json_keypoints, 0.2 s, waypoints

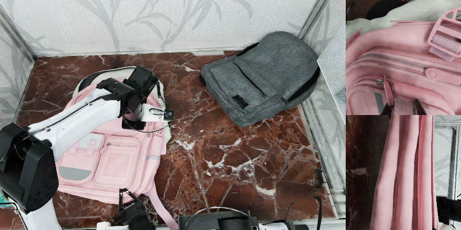R 135 120 68, 88 46 -12, 11 6 99, 42. L 369 85 99, 29 0 -96, -95 11 -29, 20. Camera -7 -26 789, 48 0 -87, -4 -100 -2
{"right": {"points": [29.8, 65.3, 83.2, 132.0, 118.5, 37.4, 138.6, 122.5, 99.3]}, "left": {"points": [335.0, 85.3, 214.2, 350.7, 87.3, 93.6, 388.3, 82.8, 104.9]}}

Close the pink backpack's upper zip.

{"right": {"points": [32.0, 64.2, 81.6, 137.1, 117.1, 55.9, 139.4, 118.6, 76.3]}, "left": {"points": [342.1, 81.1, 220.9, 371.4, 75.1, 103.8, 397.4, 72.3, 113.9]}}
